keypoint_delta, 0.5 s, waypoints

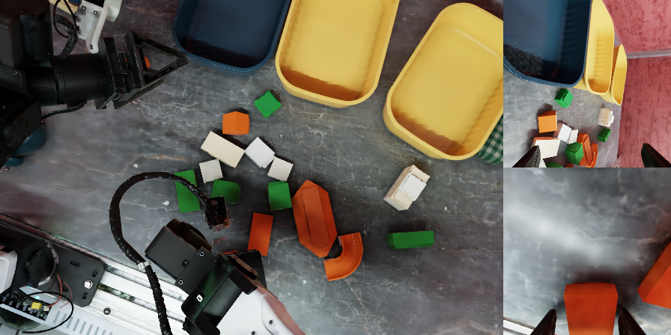R -21 728 -60, 0 100 0, 98 0 19, 48. L -103 585 219, 84 46 28, 49 -87 -2, 81. Camera 743, 2 99 15, 100 -2 0

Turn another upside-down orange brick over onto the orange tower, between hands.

R500500500506501501497500499 L540480522489370422588405418
